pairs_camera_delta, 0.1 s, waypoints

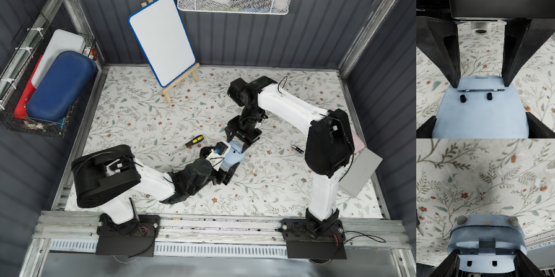R 101 22 879, -23 69 69, 73 59 -34, 54. L 63 63 870, 64 -44 63, 74 59 -33, 88. Camera 885, 1 -51 -86

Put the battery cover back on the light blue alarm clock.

R: position x=+0 y=+1 z=+2 rotation rx=+0.6 ry=+0.3 rz=+0.0 grip=-1 | L: position x=+0 y=+0 z=+0 rotation rx=+0.2 ry=+0.1 rz=+0.3 grip=-41
